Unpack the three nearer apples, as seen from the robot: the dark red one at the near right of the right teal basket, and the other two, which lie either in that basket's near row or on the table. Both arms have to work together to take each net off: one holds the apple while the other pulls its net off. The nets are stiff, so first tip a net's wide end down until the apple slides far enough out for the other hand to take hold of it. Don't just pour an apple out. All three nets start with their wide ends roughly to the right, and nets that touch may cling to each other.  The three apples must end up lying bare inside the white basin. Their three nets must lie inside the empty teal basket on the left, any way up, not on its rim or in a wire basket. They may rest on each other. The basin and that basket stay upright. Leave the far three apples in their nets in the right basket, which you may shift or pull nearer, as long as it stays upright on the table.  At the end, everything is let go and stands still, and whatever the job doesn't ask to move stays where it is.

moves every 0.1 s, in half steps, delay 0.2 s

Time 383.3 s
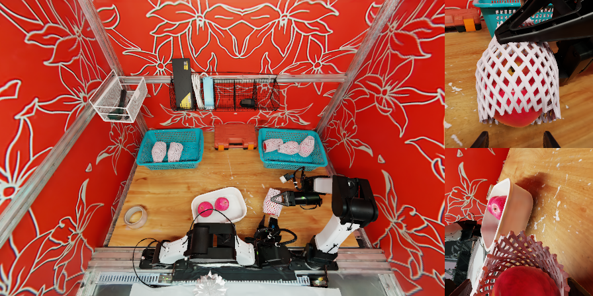C550 R555699337404526507527587541078 L552707319531521593595500469048

R500494510508502500500
R499494506
hold
hold
hold
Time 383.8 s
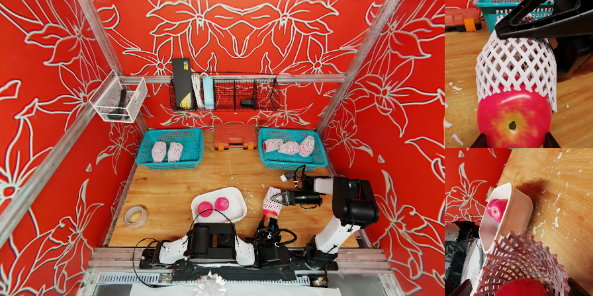C550 R555698339404526509527585545078 L551707319531521593595500469048

hold
hold
hold
hold
hold
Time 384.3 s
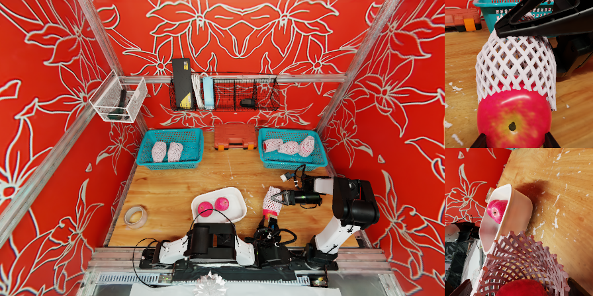C550 R555698339404526510527585545078 L551707319531521593595500469048

L500504502502500500540
L499508504502500500540
L499510506500500500531
L502506510500500500511
L506502515500500498506
L509500518
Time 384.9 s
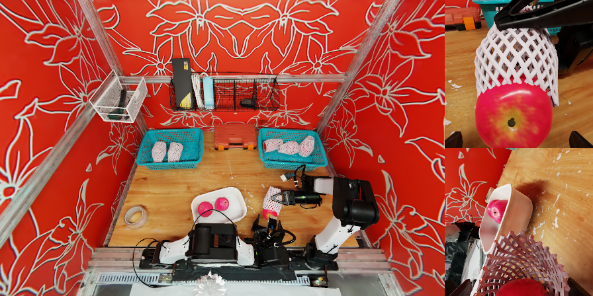C550 R555698339404526510527585545078 L551709319531521593595500469097

L509500520
L513496519
L514496517
L513494511500502498495
L514492507499502496495
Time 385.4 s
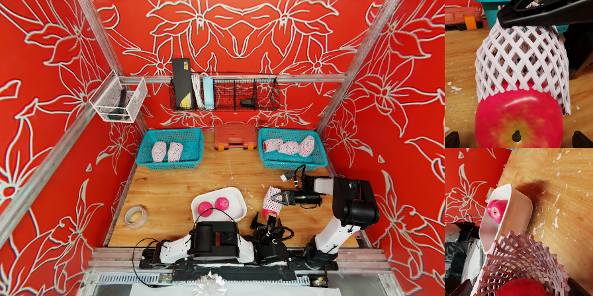C550 R555698339404526510527585545078 L551710323530521593595501469097

L513490503499502496492
L513490503499502496492
L513490503499502496492
L513490503499502496492
L511490503501502496492
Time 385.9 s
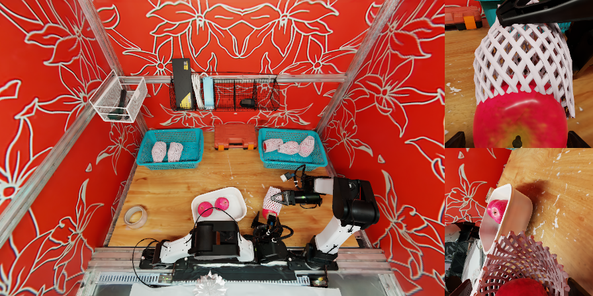C550 R555698339404526510527585545077 L551710323530521593595501469084

L509492502501500496492
L504494501500500498492
L502498500500500500492
L500500500500500500492
L498502500500500502492
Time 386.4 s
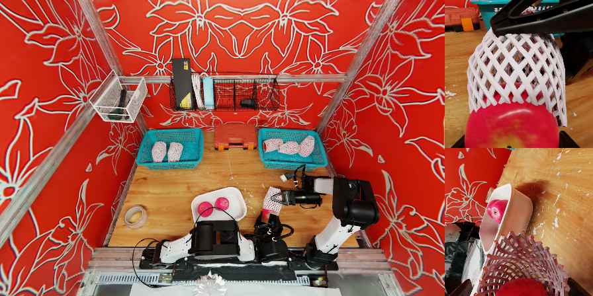C550 R555698339404526510527585544077 L553709323531521593595499468070

L498502500500500502492
L498502500500500500492
L498502500500500500492
L498502499500500500492
L498502499500500500492
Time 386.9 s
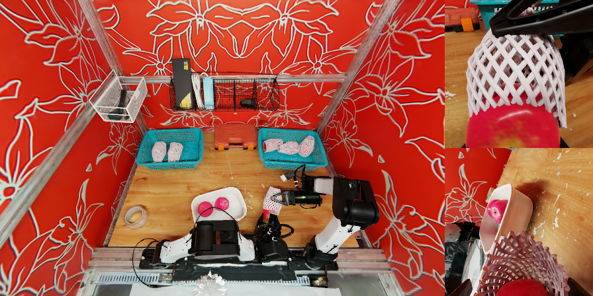C550 R555698339404526510527585544077 L553709323531521593595500468057

L498502500500500500495
L500502498500500500495
L500502498500500500506
hold
hold
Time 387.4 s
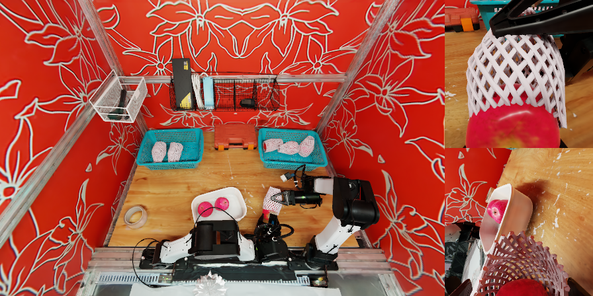C550 R555698339404526510527585544077 L553709323531520593595499468057

hold
R506490515
R509478529
R512466542
R514460548
R515458546494500501500
R513454544490502502500
R505464536485506506500
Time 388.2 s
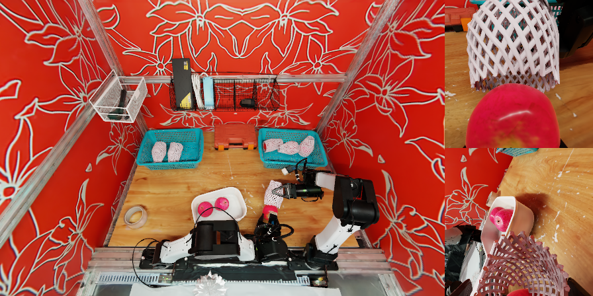C550 R557691347404526510528583548077 L553709323531520593595499468057

R496476526482510509500
R490488517478514512500 L494494501497506505500
R486490518484516512500 L492488500496510509500
R484488518489514513500 L489482497493518512500
R481488523493512512500 L487474497491522515500
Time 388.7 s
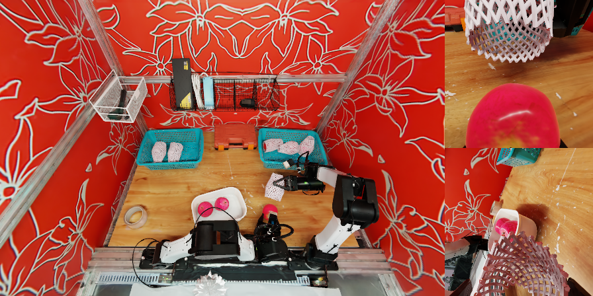C550 R557687350404525514528588537077 L552709323533522592594500466057

R484488529495512512500 L489470498490522517500
R484488527495510512500 L492466500491522515500
R486484528497510511500 L494464499491524513500
R486482526498510511500 L493462498491524513500
R485482524500510510500 L496458499492524510500
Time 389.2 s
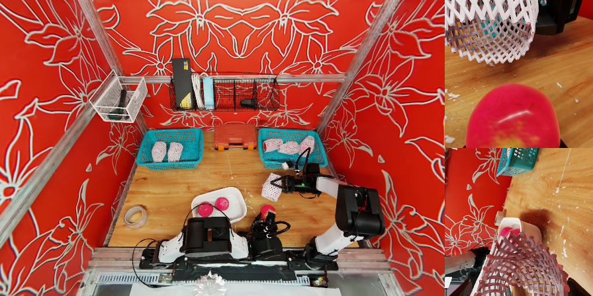C550 R554687351404522520527592528077 L549708323540530587590507456057

R483480525500510510500 L495456497492524508500
R484480529502510510500 L491456498492524510500
R487478530502510508500 L491458498490526511500
R487478530502512508500 L489456498490528511500
R485480530501514506500 L485456499489530513500
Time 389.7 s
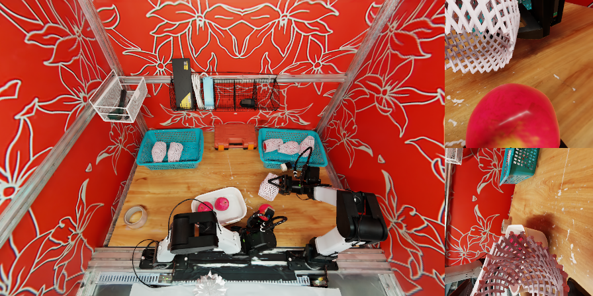C550 R551687352404517524522596519077 L546704323549540578581512443057

R482482529500518508500 L479454499489534515500
R481482531500520508500 L477452497487538515500
R480480536498522511500 L472448496486542518500
R478482538497524511500 L470448497484546520500
R478482538495526512500 L466450496483550523500
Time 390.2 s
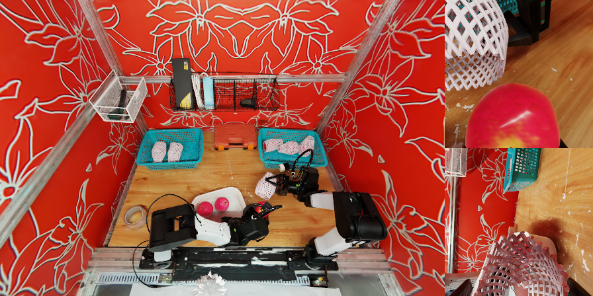C550 R548687353406514530519597512077 L541698324556550566570514430057

R478482536495528514500 L461454493483552525500
R480482538495528514500 L460456489483554525500
R480482538494530516500 L464450488483556523500
R482480537496530515500 L464446488484558518500
R482480535496530515500 L460446489484558518500
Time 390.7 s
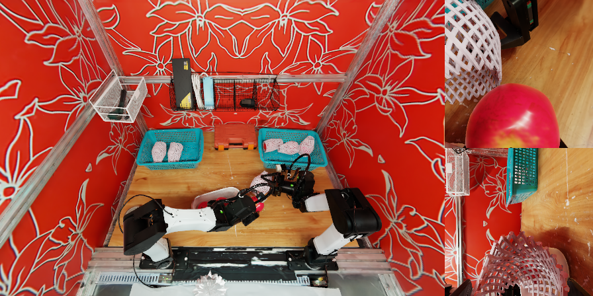C550 R543687356409512539514599500077 L531693328559567545548515414057

R482480535494530516500 L453456485484558518500
R484480535494532516500 L451462483484558518500
R483482533494532516500 L448470480484558518500
R485484532492532518500 L446472480484558518500
R486484534492532518500 L448484482483556516500
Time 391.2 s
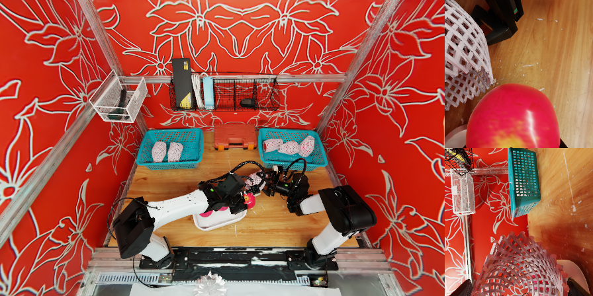C550 R537686359414511550506599489077 L520689331556581519519510402057

R486482534492532518500 L448498482482556519500
R488480534492532518500 L457520477483548514500
R488480534494532518500 L466528477484542510500
R490480533494532518500 L484536477490530502500
R490478533496528517500 L498538482493520498500
